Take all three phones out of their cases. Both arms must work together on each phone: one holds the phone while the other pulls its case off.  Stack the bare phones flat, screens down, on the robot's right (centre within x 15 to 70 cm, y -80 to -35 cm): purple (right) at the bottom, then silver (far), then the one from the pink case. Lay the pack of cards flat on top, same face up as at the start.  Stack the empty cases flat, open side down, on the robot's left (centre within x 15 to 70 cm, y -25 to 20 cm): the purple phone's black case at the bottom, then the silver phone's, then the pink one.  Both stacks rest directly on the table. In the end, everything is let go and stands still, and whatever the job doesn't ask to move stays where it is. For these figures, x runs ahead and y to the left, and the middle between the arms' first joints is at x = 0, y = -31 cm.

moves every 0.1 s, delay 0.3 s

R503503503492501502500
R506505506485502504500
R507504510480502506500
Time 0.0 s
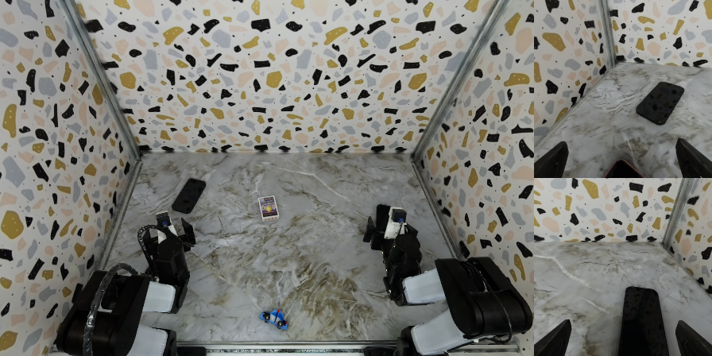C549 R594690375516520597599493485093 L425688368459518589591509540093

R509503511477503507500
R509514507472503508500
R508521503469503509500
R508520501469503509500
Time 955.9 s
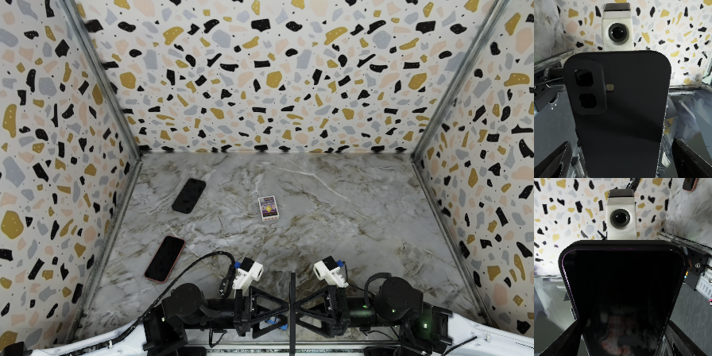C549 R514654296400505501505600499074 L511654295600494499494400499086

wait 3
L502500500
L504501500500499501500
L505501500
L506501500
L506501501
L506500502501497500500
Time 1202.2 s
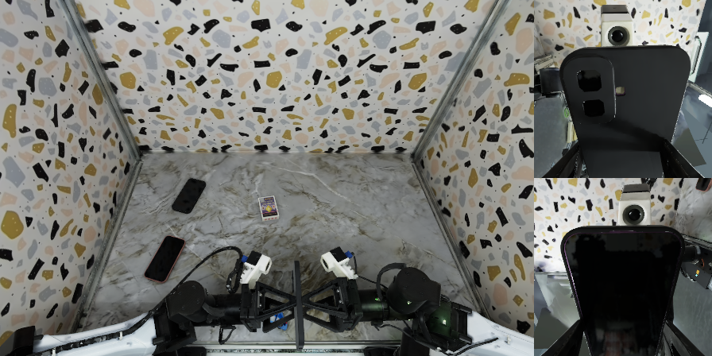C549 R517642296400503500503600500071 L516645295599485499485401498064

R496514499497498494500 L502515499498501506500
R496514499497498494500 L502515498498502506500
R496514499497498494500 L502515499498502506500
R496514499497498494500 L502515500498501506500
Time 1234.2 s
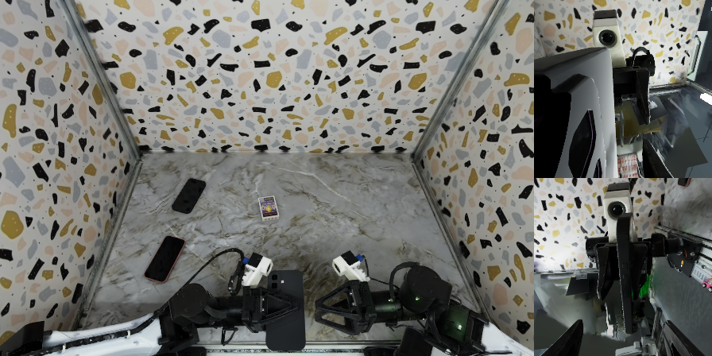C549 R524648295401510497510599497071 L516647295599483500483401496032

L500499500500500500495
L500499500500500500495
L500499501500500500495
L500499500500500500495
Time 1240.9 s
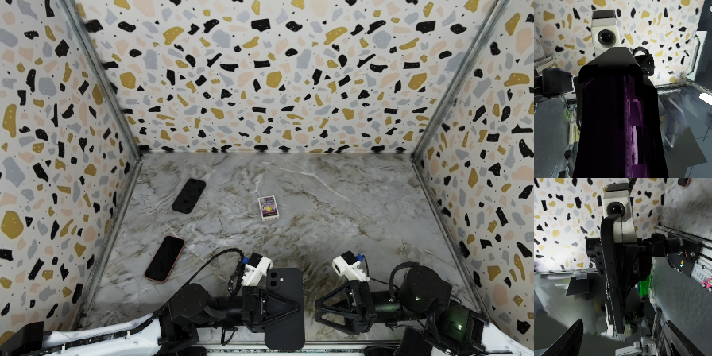C549 R524648295401510497510599497071 L516647295599483499483402496009

R508501497
R507502495499497498500
R508500494499497499500
R510497494500497500500
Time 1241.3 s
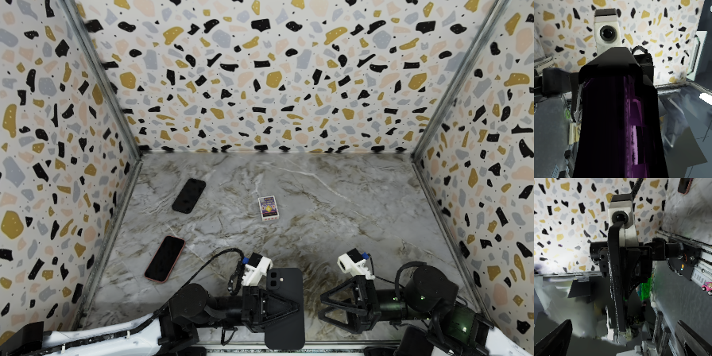C549 R527647297400509501509600498092 L516647295599483499483402496009

R510497494500497500500
R507498494500496499500
R504498493500496499500
R502497493500496499500
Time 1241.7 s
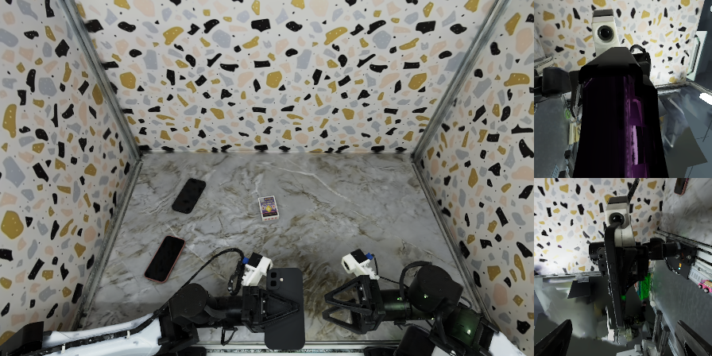C549 R529647297400509501509600497092 L516647295599483499483402496009

R502496494501497500500
R502495495501497500500
R501494495
R501494496
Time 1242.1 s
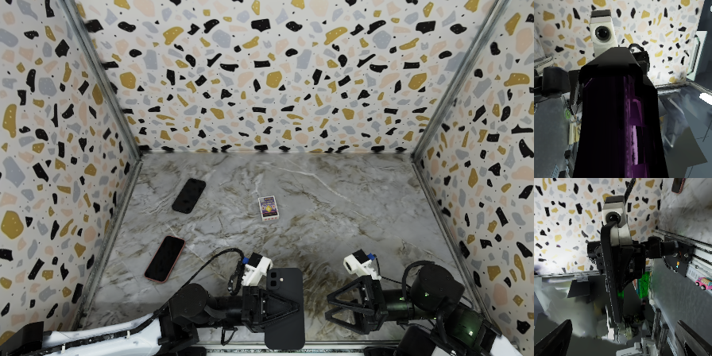C549 R530648297401510500510599496092 L516647295599483499483402496009

R501494497
R500496498
hold
hold
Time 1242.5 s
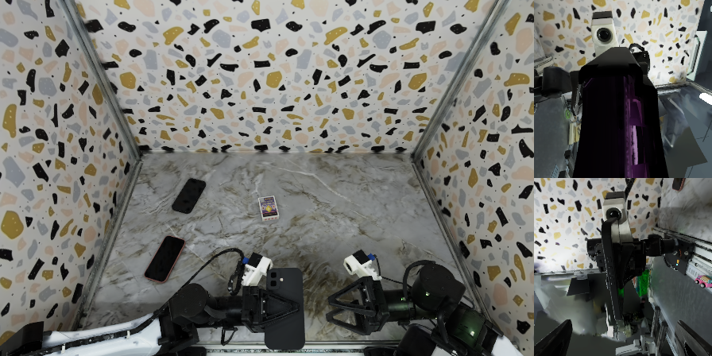C549 R531648296401510498510599497092 L516647295599483499483402496009

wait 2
L498502515499495501492
L495505529499489502492
L493508542498484503492
L492510545497483504492
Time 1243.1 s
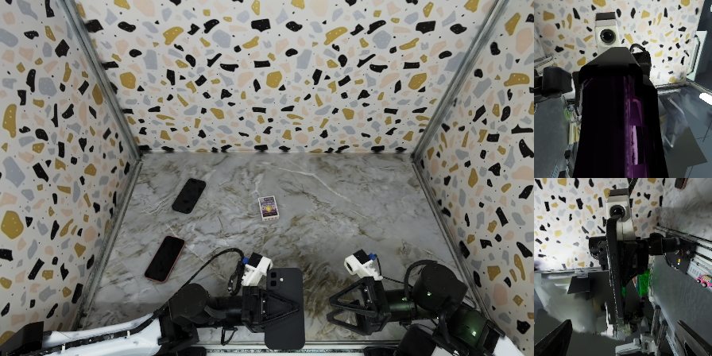C549 R531647295401510498510599498092 L516647296599483500483402496009

L493511546496482505492
L493512547496482505492
L493511547496482505492
L493507548497481504492
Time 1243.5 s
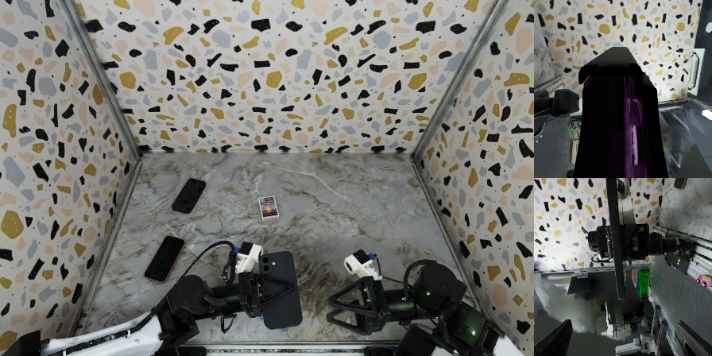C549 R531647296401510498510599497092 L514648307598485515486401495009

L492503548498481503492
L492501548499481503492
L491501549499480503492
L491500549499480502492
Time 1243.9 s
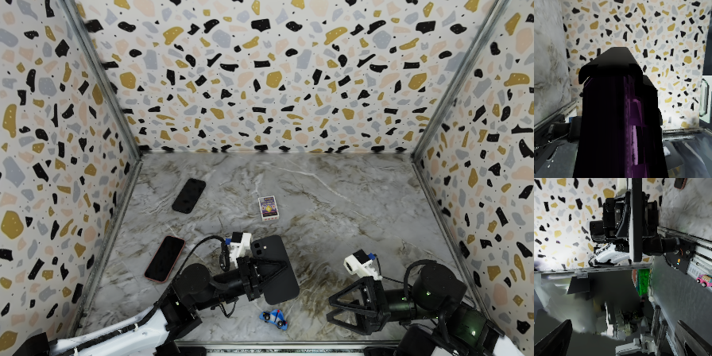C549 R531647296401510498510599497092 L511654322594493534493400498009

L493498535501486501492
L493496533501487501492
L493493530502488500492
L494491531503488500492
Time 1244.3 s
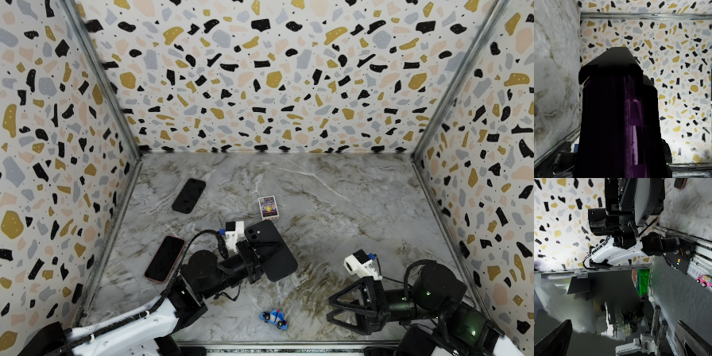C549 R531647296401510498510599497092 L509657336586499551498400502009

L495491524503490499492
L495491520503492499492
L496489519504493498492
L496488520504493498492
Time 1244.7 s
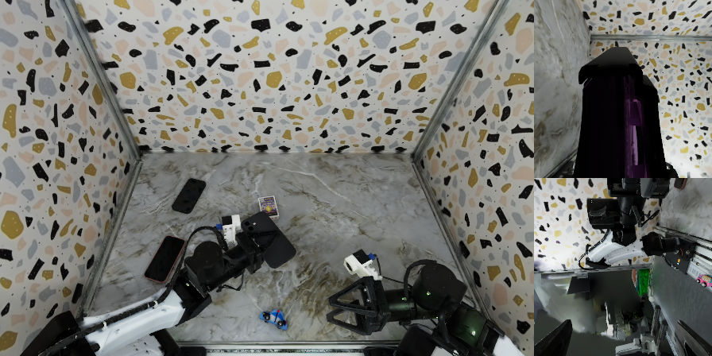C549 R531647296401510498510599497092 L507660344580503560501400504009

L497488518504493498492
L497488515504494498492
L497487515505494498492
L497487515504494498492
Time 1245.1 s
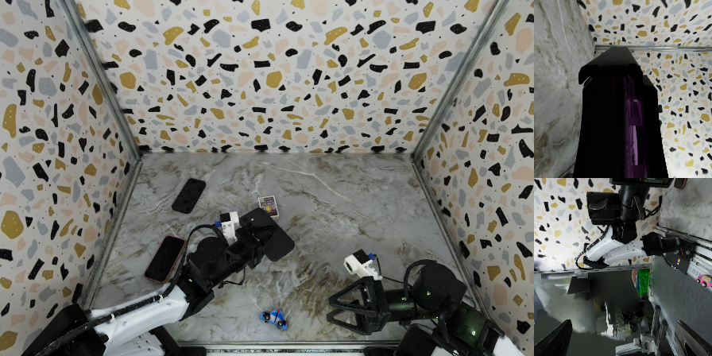C549 R531647296401510498510599497092 L506661349576505564502400506009

L497488515504494499492
L498487512504495498492
L498489510504497498492
L499490507504498498492
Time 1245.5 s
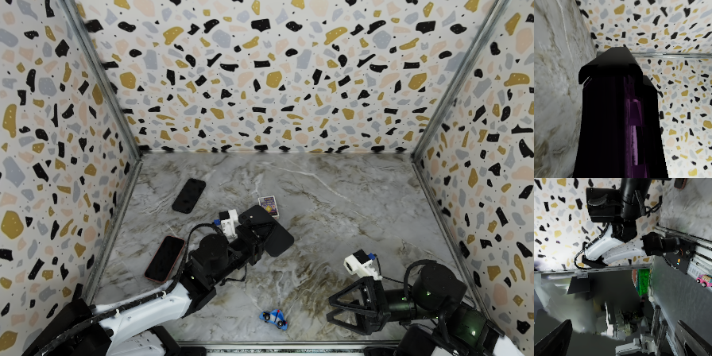C549 R531647296401510498510599497092 L506661351573506568503400506009

L499489506504498498492
L500488505504498498492
L500488505504499498492
L500489504504499498492
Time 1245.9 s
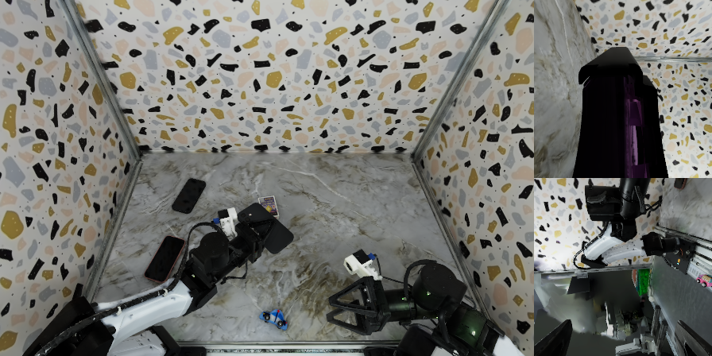C549 R531647296401510498510599497092 L505661353572506569503400506009

L500492503503499499492
L500496501
hold
hold
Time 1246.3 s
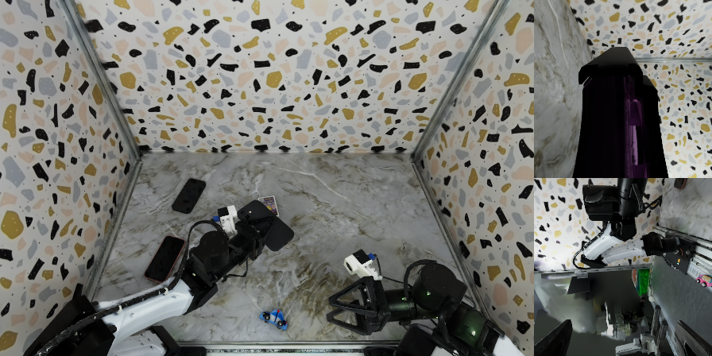C549 R531647296401510498510599497092 L505659354571503570502400503009

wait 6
R498502506507503498500
R496504512515505495500
R495506517521508493500
R494509519524509492500
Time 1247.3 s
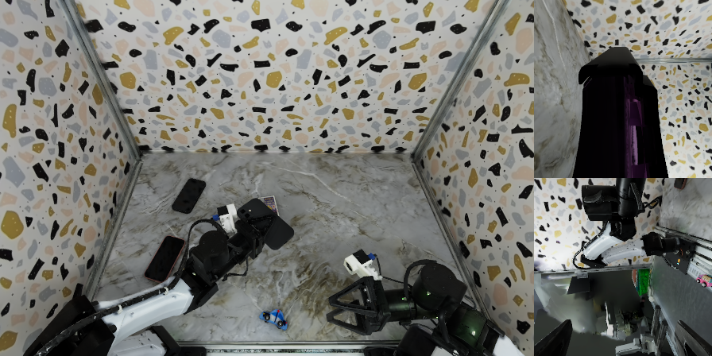C549 R531647296401510498510599498092 L505658354571502571501400502009

R495511520526510491500
R496511522527511490500
R496510523527511490500
R496509524528511490500
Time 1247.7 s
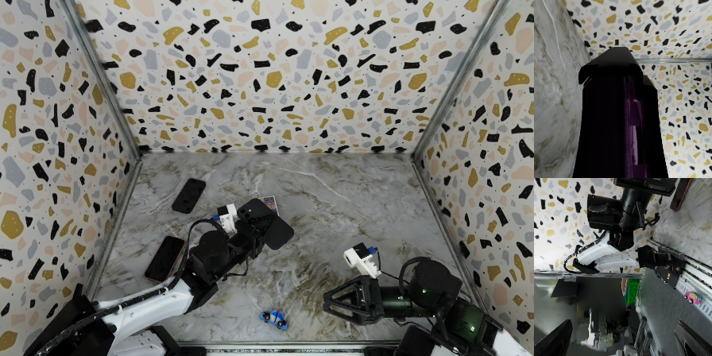C549 R529647299401515506515598514092 L505658354571502571501400502009

R496509524528511490500
R496507524528511491500
R497503525529511492500
R497501526529512493500
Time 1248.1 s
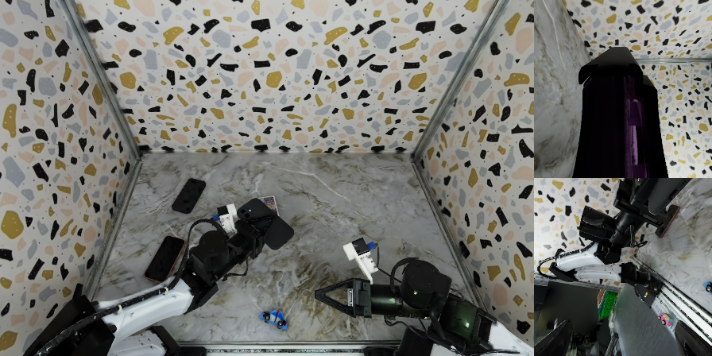C549 R526650304404521518527590536092 L505658354571502571501400502009

R496501526530511493500
R495503525529511493500
R496506525529511493500
R496509524528512492500
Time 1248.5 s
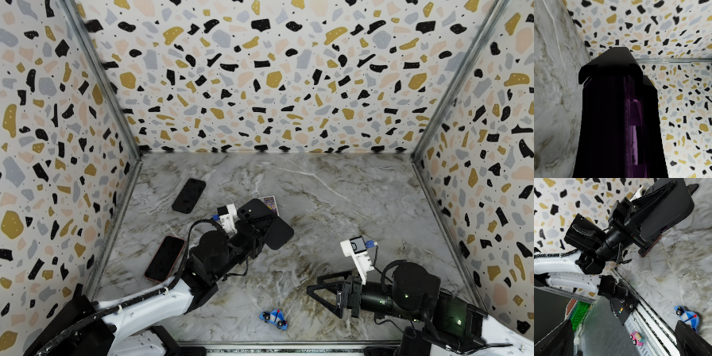C549 R525651310408524532538575554092 L505658354571502571501400502009

R497509524528512492500
R497507524528512492500
R498506525529511493500
R498504524529511493500
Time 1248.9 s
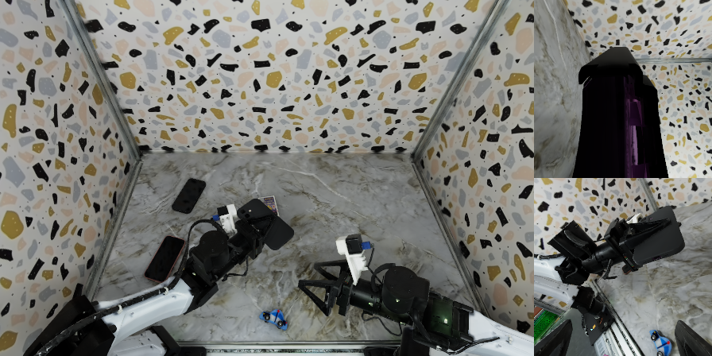C549 R522652316414521546549555567092 L505658354571503571502400502009

R499501516521508496500
R499499514520507497500
R500499512519507497500
R500501512518507497500
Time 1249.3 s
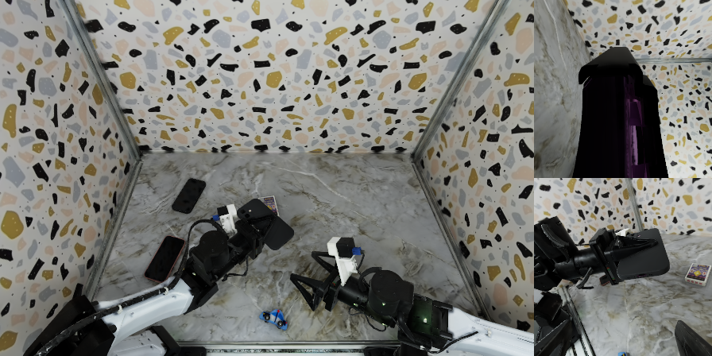C549 R520656322420516558560532573092 L505658354571503571502400502009

R501502508513505498500
R502501508512504498500
R502502507512504498500
R501505508513505497500
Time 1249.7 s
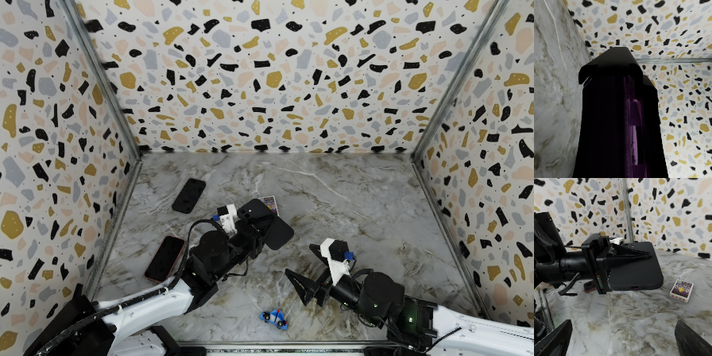C549 R519656326424510565565516574092 L505658354571503571502400502009

R501508509513505496500
R503505507510504498500
R504501504507503500500
R505500501504502501500
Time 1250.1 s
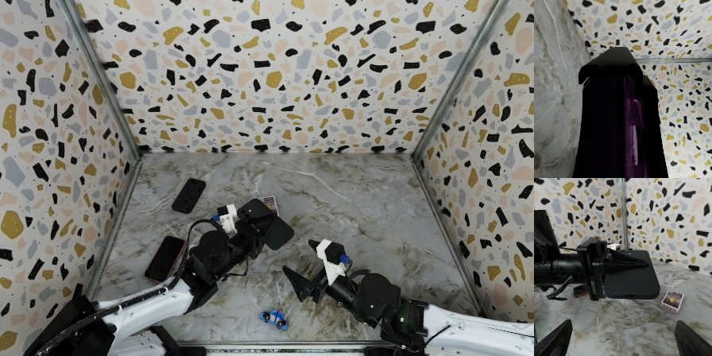C549 R518656328426505568568506573092 L505658354571503571502400502009

R505503500
R505507500
R504508500
R504507500
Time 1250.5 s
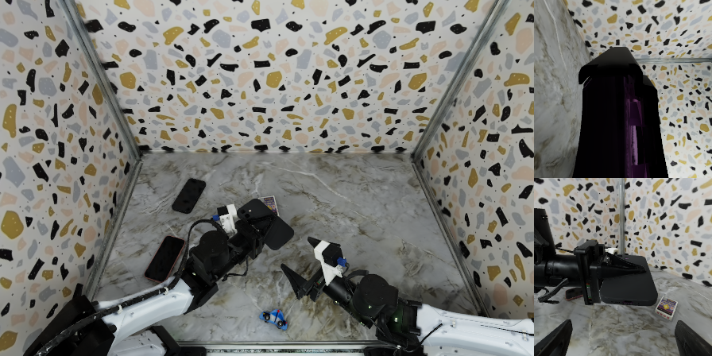C549 R517655329428501569569500572092 L505658354571503571502400502009

R502503500
hold
hold
hold
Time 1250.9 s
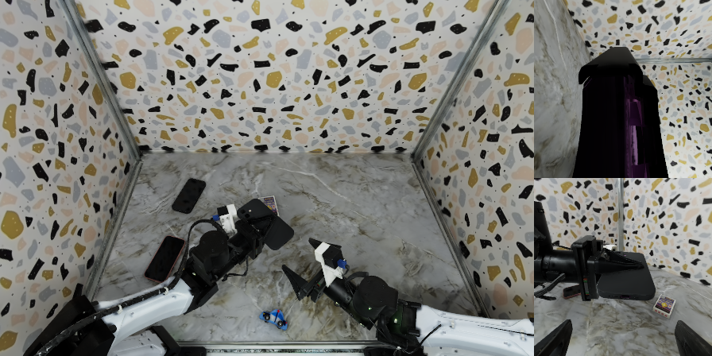C549 R518657329428501570570499572092 L505658354571503571502400502009

hold
hold
R495500505
R488501511
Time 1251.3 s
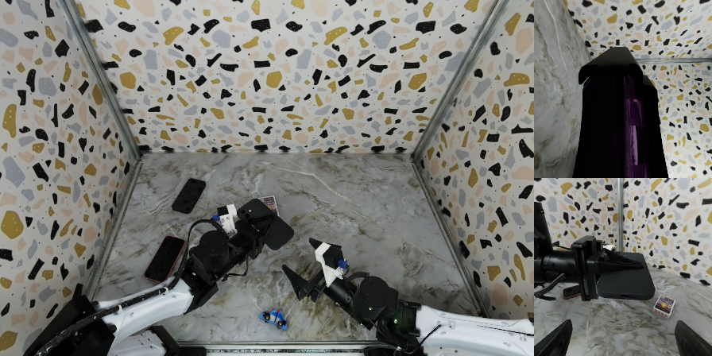C549 R518657329428500570570500572092 L505658354571503571502400502009

R483501516
R481498517
R483486512501498504500
R484480509502498506500
R485480508502497506500
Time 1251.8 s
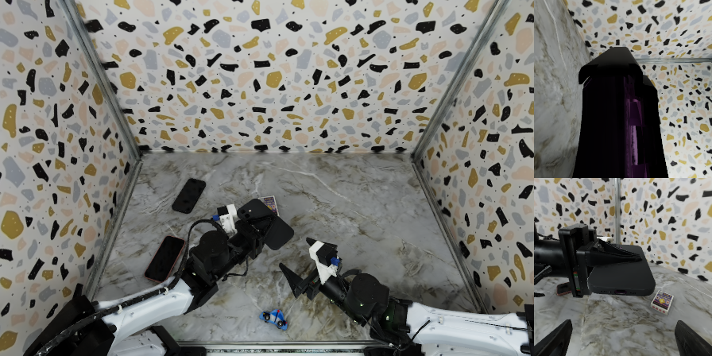C549 R516662333430505572571498570092 L505658354571503571502400502009

R485484509502498504500
R486486509502498503500
R487486507501498503500
R487486507501498503500
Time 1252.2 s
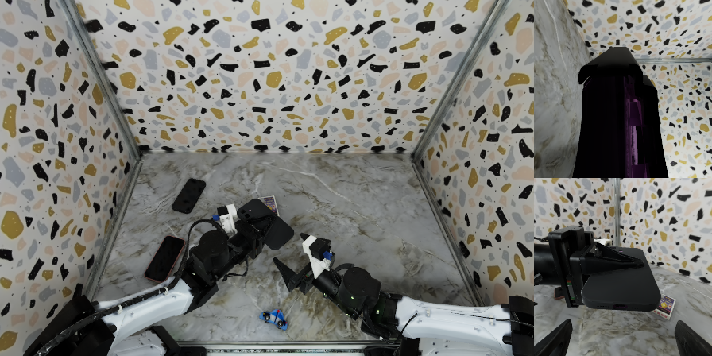C549 R513661336430503572572499570092 L505658354571503571502400502009

R487487508501498503500
R487488508501498503500
R489489506501498503500
R491488503501498503500
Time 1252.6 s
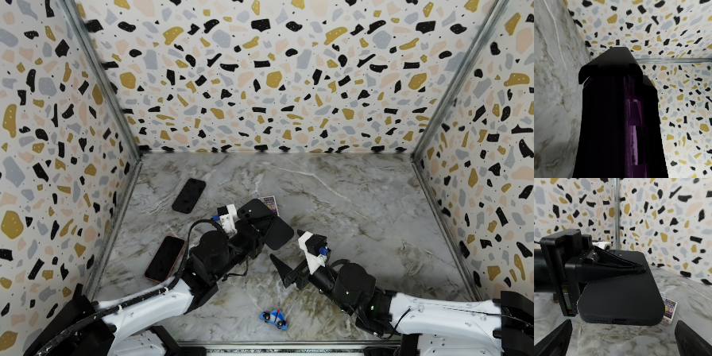C549 R511660338430503571571499570092 L505658354571503571502400502009

R493488502501498503500
R493488502501498503500
R493488502501498503500
R493489503501498502500
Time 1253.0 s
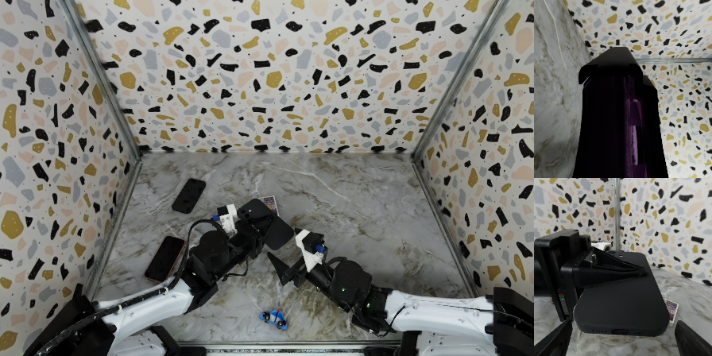C549 R510660339430503571571499570092 L505658354571503571502400502009

R494491502
R497495501
hold
hold
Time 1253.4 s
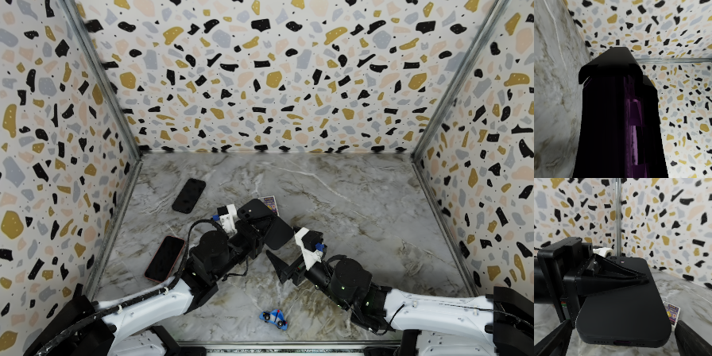C549 R509658339429501571571499571092 L505658354571503571502400502009

hold
R500501500500501500495
R500501500500501500495
R500501501500501500495
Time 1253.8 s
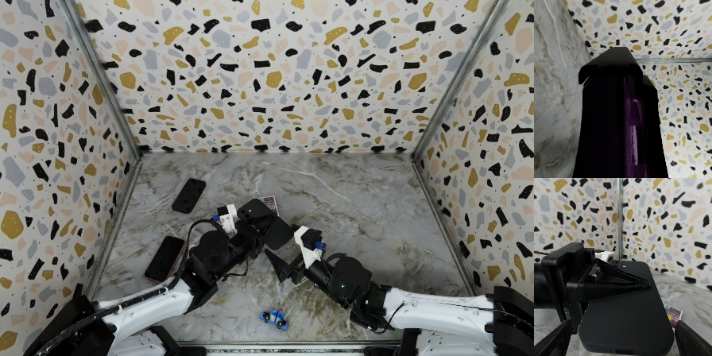C549 R508657339428500570570500572092 L505658354571503571502400502009

R500500500500500500495
R500500500500500500495
R500500500500500500495
R500500500500500500495
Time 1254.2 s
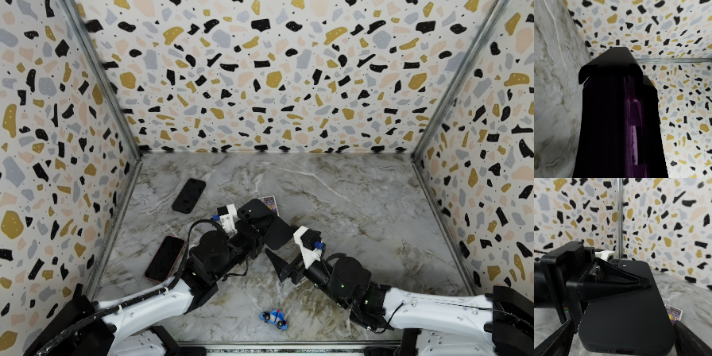C549 R508658339428501570570500572087 L505658354571503571502400502009

R500499500500500500495
R500499500500500500495
R500499500500500500495
R500499500500500500495
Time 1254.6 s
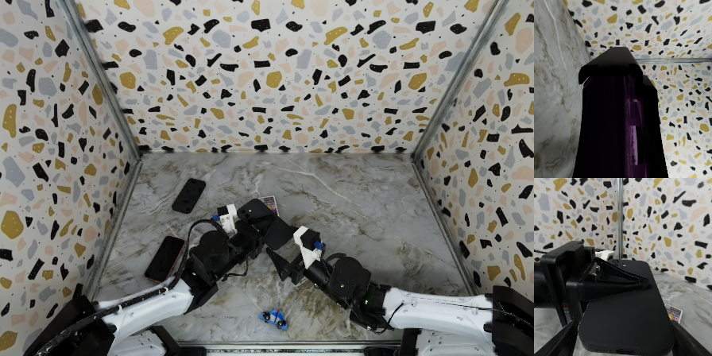C549 R508658339428501570570500572080 L505658354571503571502400502009

R500500499500500500495
R499500499500499500495
R499500499500499500495
R499500499500499500495
